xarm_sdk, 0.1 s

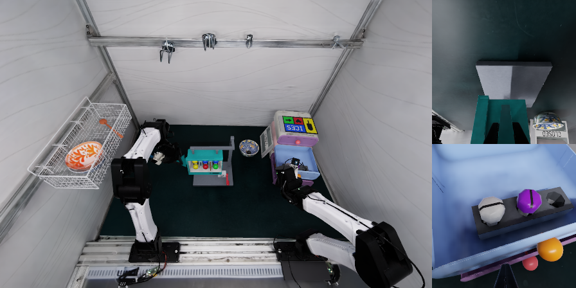R 296 -302 117, 70 -39 -59, -43 -90 9, 0. L 365 227 144, -1 -42 -91, 100 0 -2, 10. Camera -125 64 865, 64 -2 -76, -1 -100 1
right.set_servo_cartesian([296.2, -301.8, 117.4, 171.7, -53.1, -18.7])
right.set_gripper_position(0)
left.set_servo_cartesian([365.5, 227.5, 144.5, -179.0, 24.9, 90.4])
left.set_gripper_position(96)

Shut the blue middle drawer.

right.set_servo_cartesian([334.5, -296.5, 122.8, 174.1, -58.3, -19.2])
left.set_gripper_position(0)
